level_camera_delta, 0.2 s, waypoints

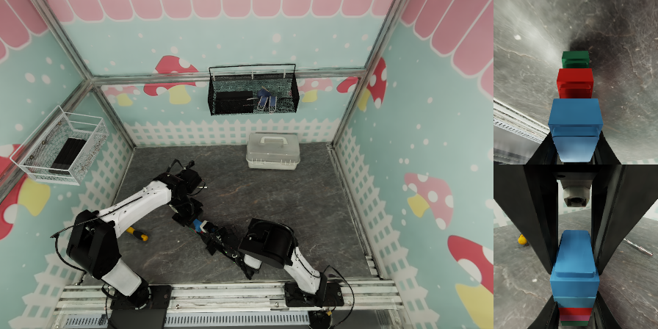R -190 829 319, -82 15 55, 56 1 83, 31. L -209 788 332, 19 97 -14, 57 0 82, 31. Camera 898, -1 79 62, 100 1 0

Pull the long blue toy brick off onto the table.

R502518499498500494469 L501480501501500498469
